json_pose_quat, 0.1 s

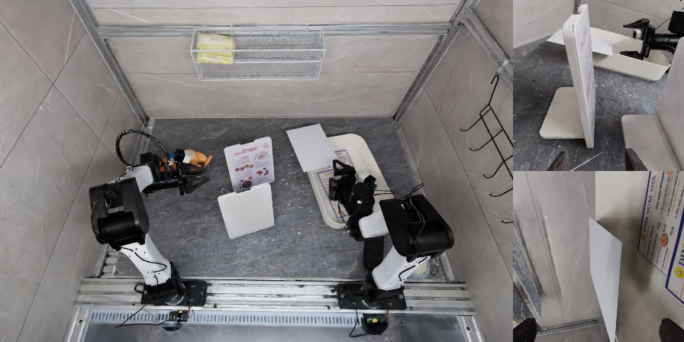R 398 -226 109, 95 24 -20, -20 -5 -98, 93. L 358 232 150, 29 -94 -19, -91 -33 24, 43. Camera -104 28 932, 52 3 -85, 2 -100 -2
{"right": {"position": [0.398, -0.226, 0.109], "rotation": [0.497, -0.611, 0.478, -0.388], "gripper": 0.093}, "left": {"position": [0.358, 0.232, 0.150], "rotation": [0.441, 0.671, -0.378, 0.461], "gripper": 0.043}}

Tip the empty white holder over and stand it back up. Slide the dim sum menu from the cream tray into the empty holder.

{"right": {"rotation": [0.498, -0.610, 0.478, -0.389], "gripper": 0.094}, "left": {"position": [0.308, 0.230, 0.155], "rotation": [0.460, 0.670, -0.369, 0.451], "gripper": 0.044}}
